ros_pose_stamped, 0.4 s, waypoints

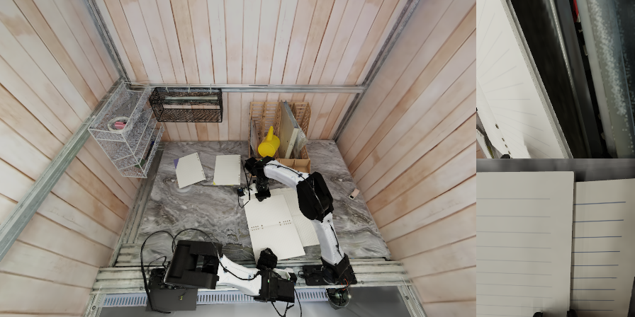R 333 -58 22, -11 -1 -99, 98 14 -11, 16. L 68 -62 24, 69 -25 -67, -63 24 -74, 55. Camera -113 68 884, 63 -2 -77, -2 -100 1
right_pose: {position: {x: 0.3331, y: -0.0581, z: 0.0222}, orientation: {x: -0.653, y: -0.755, z: 0.040, w: 0.041}}
right_gripper: {position: 0.0165}
left_pose: {position: {x: 0.0676, y: -0.0620, z: 0.0235}, orientation: {x: -0.519, y: 0.753, z: -0.329, w: 0.235}}
left_gripper: {position: 0.0548}

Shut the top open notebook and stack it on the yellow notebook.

right_pose: {position: {x: 0.3328, y: -0.0581, z: 0.0222}, orientation: {x: -0.654, y: -0.754, z: 0.041, w: 0.041}}
right_gripper: {position: 0.0156}
left_pose: {position: {x: 0.0674, y: -0.0687, z: 0.0456}, orientation: {x: -0.510, y: 0.752, z: -0.356, w: 0.217}}
left_gripper: {position: 0.0554}
